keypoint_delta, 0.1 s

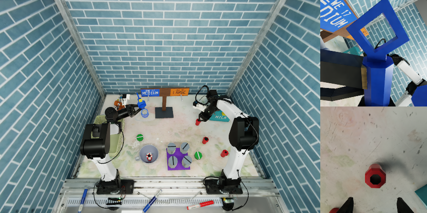R 308 779 550, -19 97 18, 65 -1 76, 54. L -111 632 528, 92 -12 38, 7 -89 -45, 23. Camera 883, 1 77 64, 100 -1 0

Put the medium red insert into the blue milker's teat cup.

R498503502496499497502499503 L500500500498520510502480490
